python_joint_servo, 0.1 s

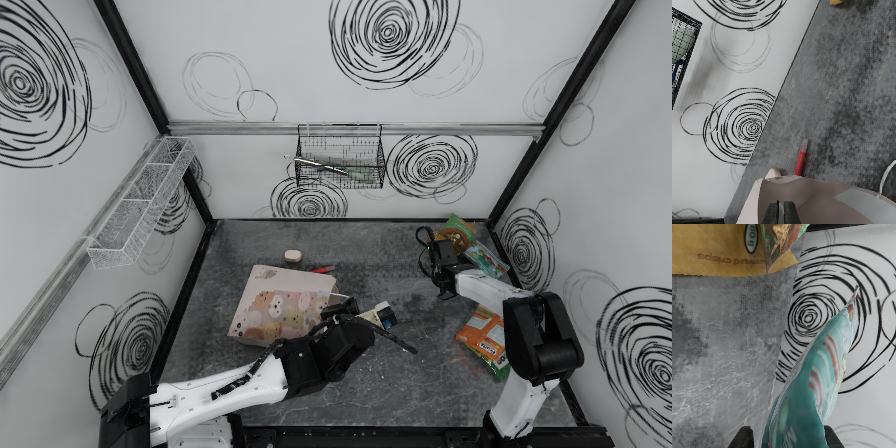R joints 10 107 66 -15 53 -36, 438 -357 125, 48 -73 -49, 21 -45 87, 34. L joints -67 74 53 -12 -46 34, 255 25 252, 89 -25 -38, -45 -42 -79, 3. Camera -75 64 892, 67 0 -74, 0 -100 1
right.servo_j([0.182, 1.866, 1.157, -0.262, 0.928, -0.629])
right.gripper.move(0.034)
left.servo_j([-1.178, 1.289, 0.930, -0.212, -0.802, 0.593])
left.gripper.move(0.003)

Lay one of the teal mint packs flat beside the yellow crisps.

right.servo_j([0.157, 1.912, 1.252, -0.456, 1.001, -0.527])
right.gripper.move(0.031)
left.gripper.move(0.000)
